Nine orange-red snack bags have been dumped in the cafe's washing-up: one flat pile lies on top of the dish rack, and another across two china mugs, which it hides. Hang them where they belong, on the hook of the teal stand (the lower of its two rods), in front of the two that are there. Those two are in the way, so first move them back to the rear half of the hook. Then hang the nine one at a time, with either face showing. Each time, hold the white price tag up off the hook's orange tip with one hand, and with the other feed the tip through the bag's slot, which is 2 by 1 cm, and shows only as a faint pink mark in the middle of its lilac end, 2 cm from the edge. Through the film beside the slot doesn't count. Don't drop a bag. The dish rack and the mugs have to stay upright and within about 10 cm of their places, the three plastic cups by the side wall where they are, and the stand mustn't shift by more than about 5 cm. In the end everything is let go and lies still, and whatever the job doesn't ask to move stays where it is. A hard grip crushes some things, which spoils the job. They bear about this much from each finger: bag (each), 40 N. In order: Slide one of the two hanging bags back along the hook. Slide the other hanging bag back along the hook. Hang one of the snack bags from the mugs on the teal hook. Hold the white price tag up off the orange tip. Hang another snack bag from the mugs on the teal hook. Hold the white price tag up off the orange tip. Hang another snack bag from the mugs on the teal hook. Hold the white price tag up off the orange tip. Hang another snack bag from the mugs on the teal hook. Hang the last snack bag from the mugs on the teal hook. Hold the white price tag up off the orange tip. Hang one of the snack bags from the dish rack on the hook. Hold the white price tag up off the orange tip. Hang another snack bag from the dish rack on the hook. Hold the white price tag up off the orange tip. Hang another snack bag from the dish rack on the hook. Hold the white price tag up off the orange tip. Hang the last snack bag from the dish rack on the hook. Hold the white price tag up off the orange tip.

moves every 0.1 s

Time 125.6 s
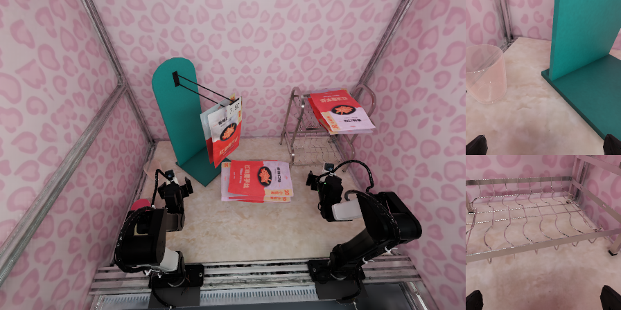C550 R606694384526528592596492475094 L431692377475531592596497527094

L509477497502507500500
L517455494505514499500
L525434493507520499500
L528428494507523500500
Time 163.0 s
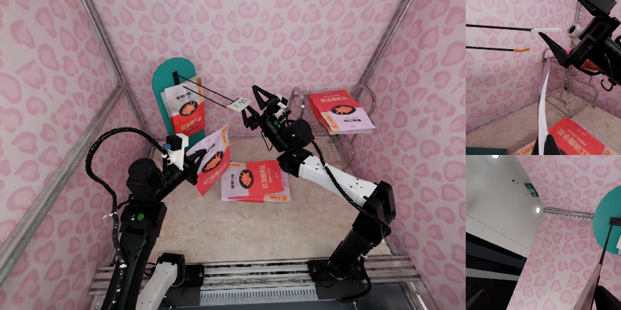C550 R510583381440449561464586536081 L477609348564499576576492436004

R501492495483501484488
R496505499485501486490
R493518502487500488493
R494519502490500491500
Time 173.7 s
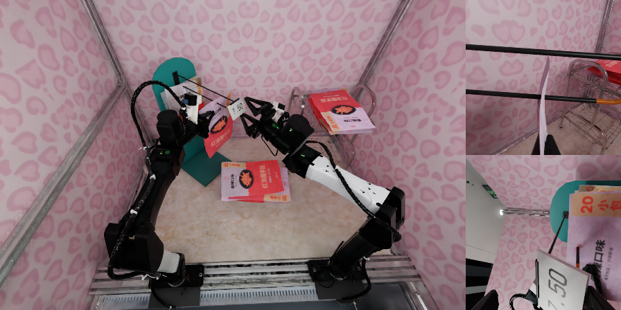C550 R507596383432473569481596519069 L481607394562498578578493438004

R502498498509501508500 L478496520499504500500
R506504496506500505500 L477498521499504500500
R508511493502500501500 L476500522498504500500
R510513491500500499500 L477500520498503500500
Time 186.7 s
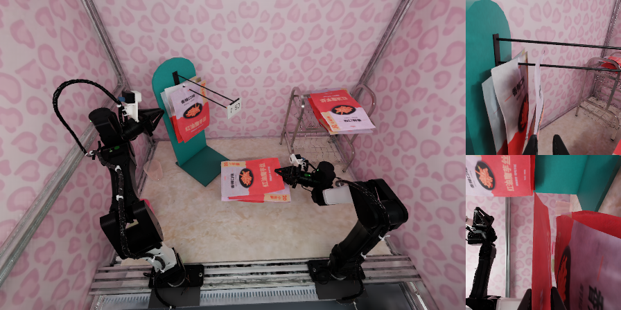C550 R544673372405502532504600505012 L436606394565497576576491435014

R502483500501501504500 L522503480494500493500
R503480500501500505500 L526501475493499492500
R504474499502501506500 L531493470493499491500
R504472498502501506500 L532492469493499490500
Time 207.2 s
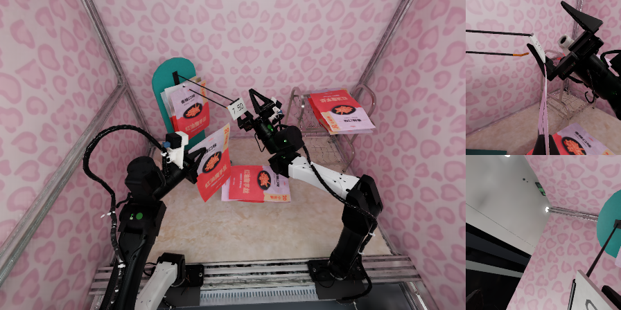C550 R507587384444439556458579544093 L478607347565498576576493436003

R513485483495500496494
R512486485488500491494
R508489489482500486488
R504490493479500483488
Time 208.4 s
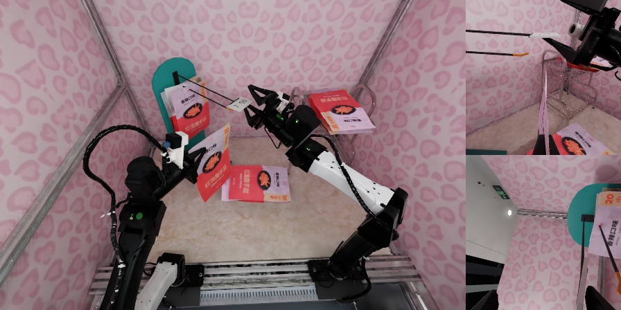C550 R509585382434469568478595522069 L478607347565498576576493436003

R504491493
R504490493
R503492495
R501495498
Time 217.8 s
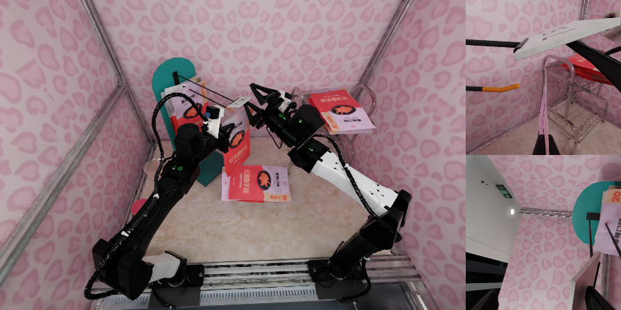C550 R509582380434467568477594523069 L500608376566499575575493435003

hold
hold
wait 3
L498495502
L495490504
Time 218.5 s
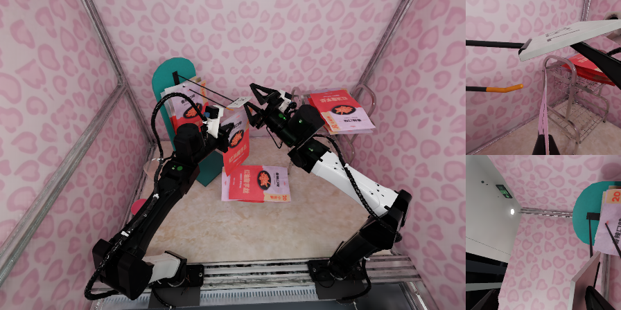C550 R509582380434467568477594523069 L499607377565498576576493435003

L493485506
L494485507
L499496505497502501500
L504507504495502502500
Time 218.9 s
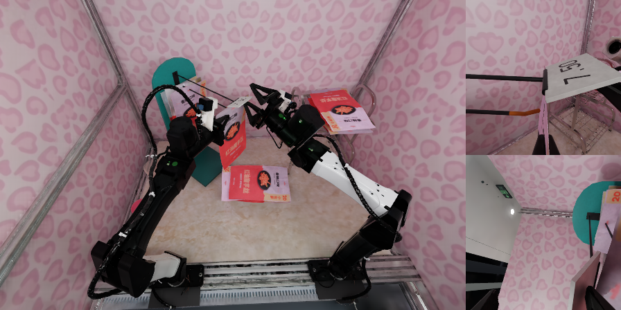C550 R509582380434467568477594523069 L495601378563495577577495437003

L505509503495502501500
L505509502495502501500
L505508502496502501500
L505508502496502501500
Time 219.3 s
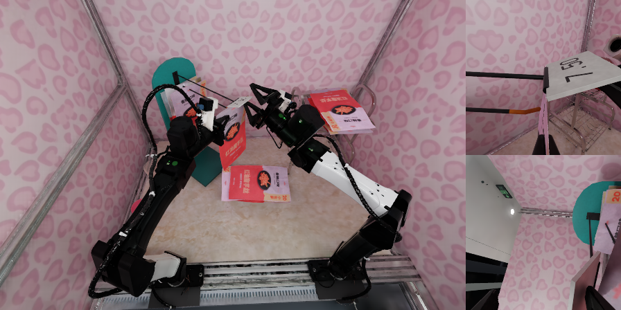C550 R509582380434467568477594523069 L496601378563496577577494437003

L505507502496502501500
L504505500497502501500
L503503499
L502501498
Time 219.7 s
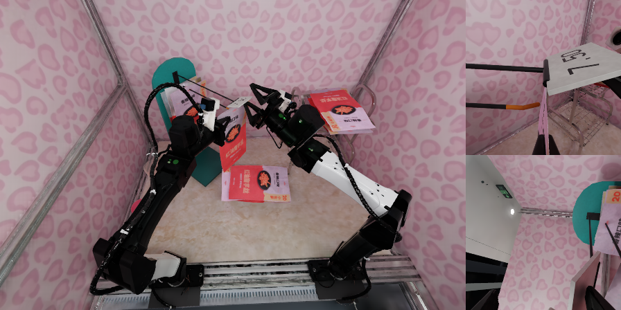C550 R509582380434467568477594523069 L496603379564499577576493436003

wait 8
L498498500
L497497501501499499500
L496497501
L494497502501498499500
L492497503
L490497504501497499500
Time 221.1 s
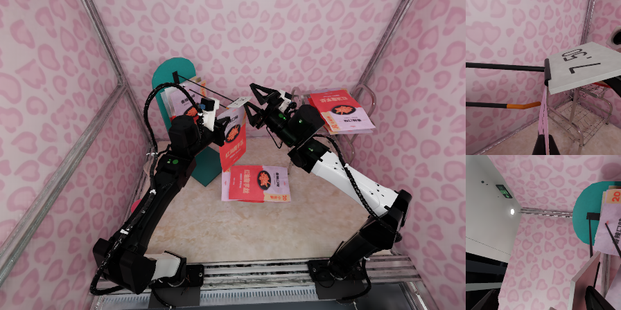C550 R509582380434467568477594523069 L496603379564500577577493436003

L490497505501497499500
L490497504501497499500
L491499506
L491501507
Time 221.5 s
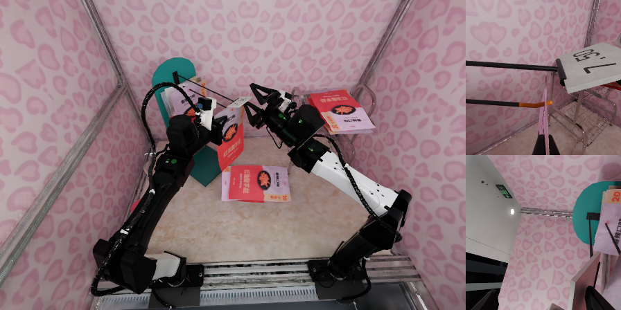C550 R509582380434467568477594523069 L494603381562500578578493438003

L493502508
L495502507
L495503508501501500500
L493504509501502500500
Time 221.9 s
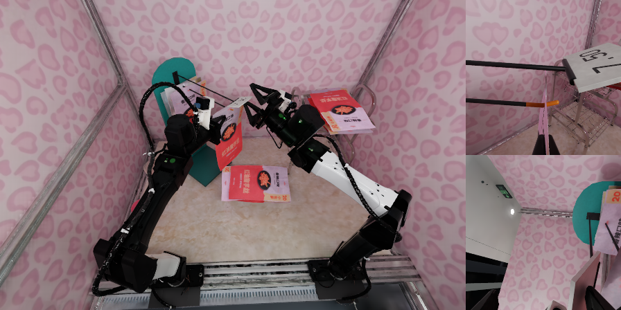C550 R509582380434467568477594523069 L492603382562499578578493438003

L493504510501503500500
L496503507501503500500
L499501504
hold
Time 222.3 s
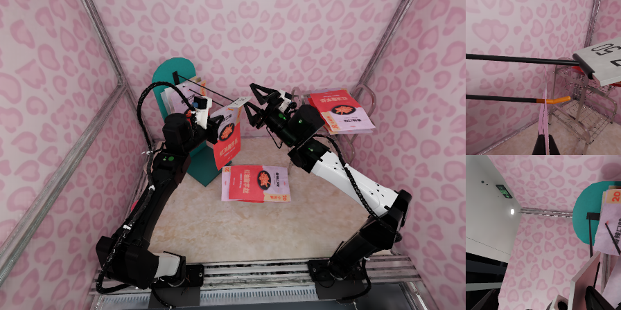C550 R509582380434467568477594523069 L491605383564500577577493436003

L500498502
L498498503
L498499503
L498499503
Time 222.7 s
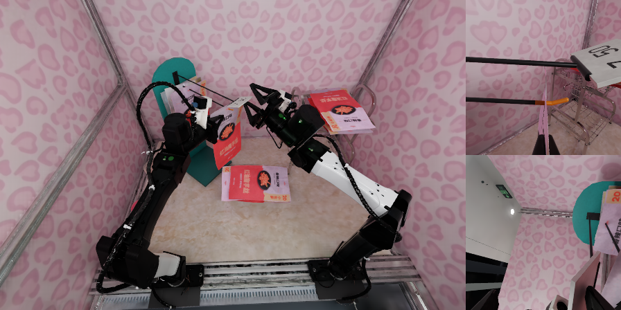C550 R509582380434467568477594523069 L491604383565499576576493435003

L499500502
hold
L500502501
L500502501
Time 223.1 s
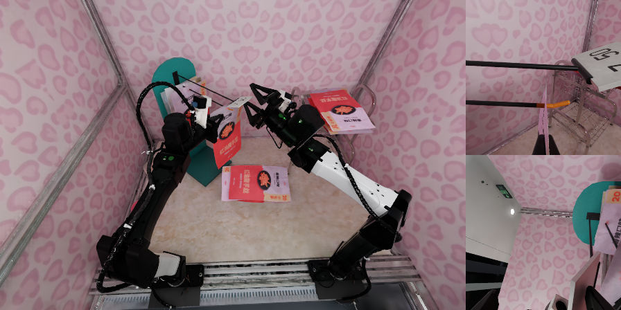C550 R509582380434467568477594523069 L491604384565498576576494435003

L500502501
L500502501
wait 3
R501510500 L488501510
R501520501 L477501520
R501527501 L472500525
R499528502501500501500 L471497525
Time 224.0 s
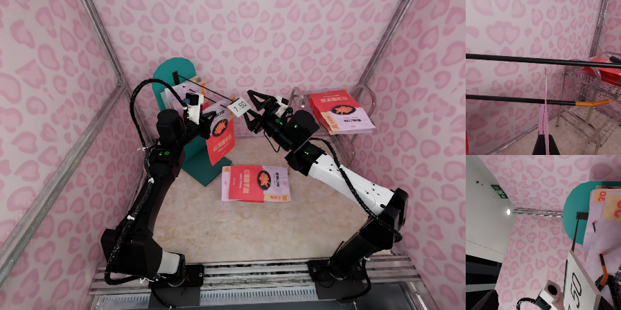C550 R508590382433470568479595521069 L482605391563499578578493438003

R499521502504500504500 L473497523
R500514502506500505500 L477497520500503499500
R503519499503500503500 L476497521500503499500
R506526496500500499500 L475497521500504500500
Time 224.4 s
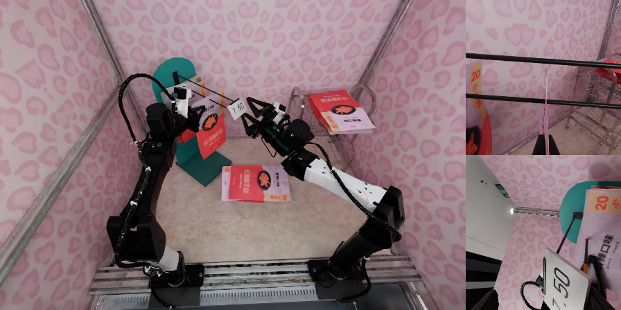C550 R507596382434466567476594524069 L472605399562498578578492438003

R508528495497500497500 L476497520500504500500
R520524489497499497500 L478498519500503500500
R533517482499497497500 L482497516500503500500
R539515477500495497500 L483497516499504500500
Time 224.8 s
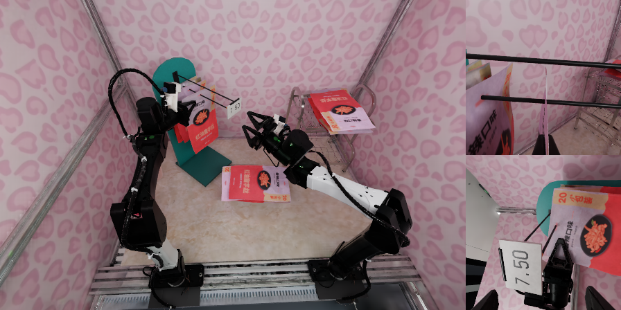C550 R511609380432475568482597518069 L463605407563498578578493437003

R542514478500495497500 L485498514499503500500
R537518478499493497500 L486499511
R534524478498492495500 L490502508
R524520482498493496500 L495501505498502499500
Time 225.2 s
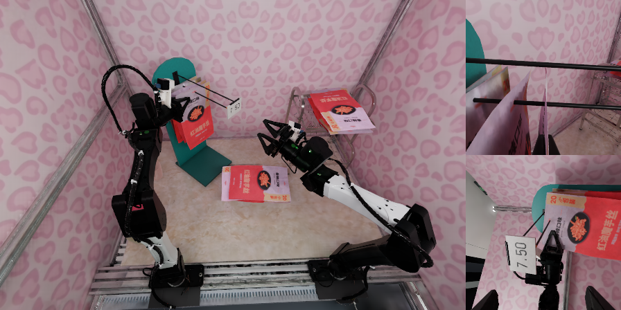C550 R524614376429478567485598516069 L458604412563497577577493437003

R523521481498493496500 L495501505
R525525480497492495500 L494500505
R530533479496492494500 L492499507
R525525484497493495500 L493500505
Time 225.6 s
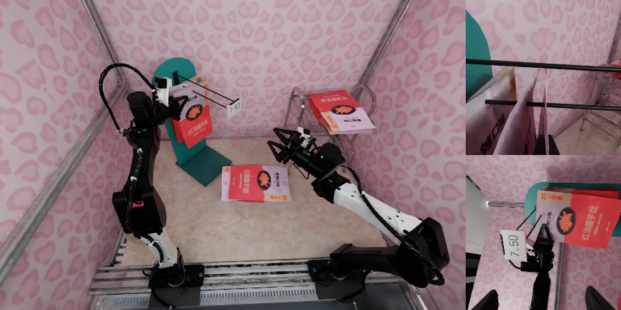C550 R533620372426482564488598514069 L456604414564497577576493436003

R521527483496492495500 L497501503498501500514
R522532483496492494500 L500502501498501500511
R527540482494492493500 L500504501497500500506
R520531484495493495500 L499516503492500499500
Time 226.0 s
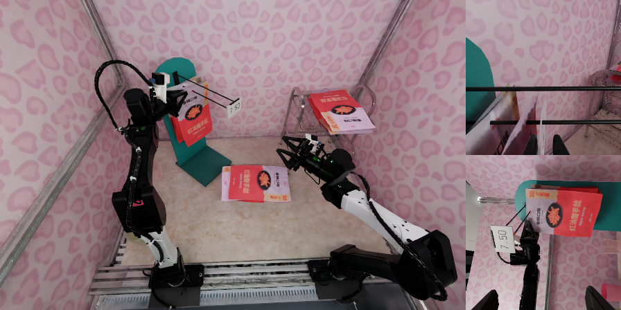C550 R542628369422488562493599510069 L456598413565492576576499435015

R517530484496492495500 L491523494490500498500
R519535485496492495500 L484523483489500498500
R524543485495492494500 L478522473490500498500
R518531487497494496500 L486513475492500498500
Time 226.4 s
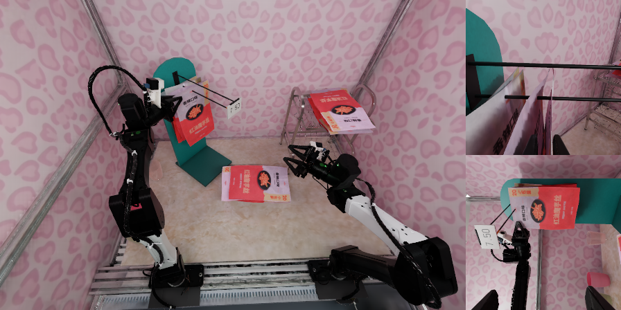C550 R549638367420495559497600503069 L449602410563495577577496437015

R514528486499492496500 L489507471494502498500
R515530487501492495500 L490507469495503499500
R521539488500492494500 L484512466493502498500
R516533490500494495500 L487512474493501498500
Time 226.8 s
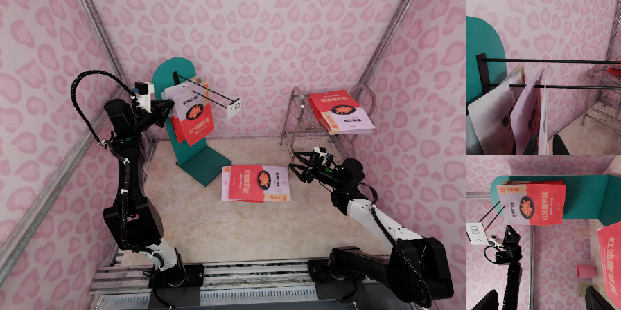C550 R555646366417499556500600501069 L443601401563495577577497437015

R513536491499493495494 L491511474494502498500
R513538492500493495494 L492512474494503498500
R517545493499493494488 L487515471493502497500
R514539493499494495488 L489513477493502497500
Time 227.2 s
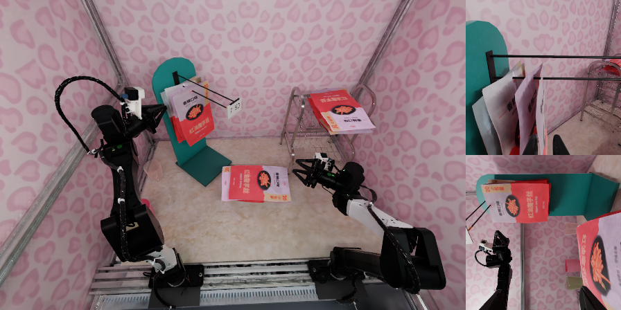C550 R561657366415504553503600498056 L439601393563494577577498436015

R511534491500493496488 L497512485493502497500
R509529491501493496488 L503513493493503497500
R510530492500494496488 L504515497492502496500
R509528492499495496491 L503515499492501496500
